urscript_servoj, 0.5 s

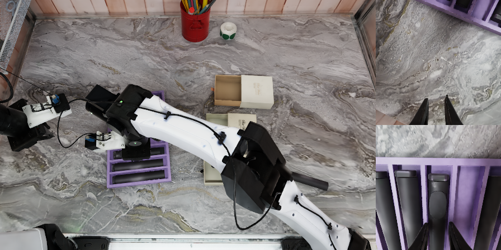R joints 60 147 133 -70 -5 -37, 249 151 28, -3 15 -99, 99 12 -1, 28. L joints 21 86 60 -57 14 81, 274 364 98, 19 -17 -97, -87 -48 -9, 22. Camera 29 8 693, 40 1 -92, 0 -100 -1
servoj([1.0403, 2.5581, 2.3244, -1.2132, -0.0933, -0.6460]) # right
rq_move(178) # right
servoj([0.3609, 1.4934, 1.0501, -0.9980, 0.2375, 1.4202]) # left
rq_move(195) # left

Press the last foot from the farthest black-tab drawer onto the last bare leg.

servoj([1.0371, 2.4740, 2.3419, -1.3067, -0.0823, -0.5735]) # right
rq_move(181) # right
servoj([0.3106, 1.4622, 1.0154, -0.9822, 0.2296, 1.3664]) # left
rq_move(197) # left
